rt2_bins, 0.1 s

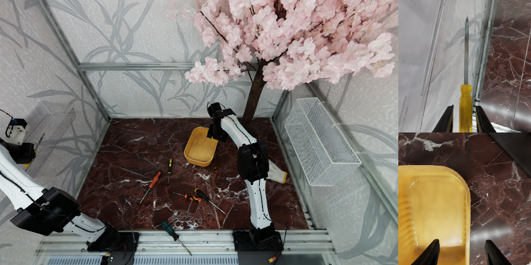R 478 -155 113, 25 3 -97, -30 -95 -10, 54. L 224 565 345, 44 30 -85, 18 -95 -25, 27. Camera -125 -60 888, 64 0 -77, 0 -100 0

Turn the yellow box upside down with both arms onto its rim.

0 128 128 128 128 128 128 110 127 128 130 129 127 128 180
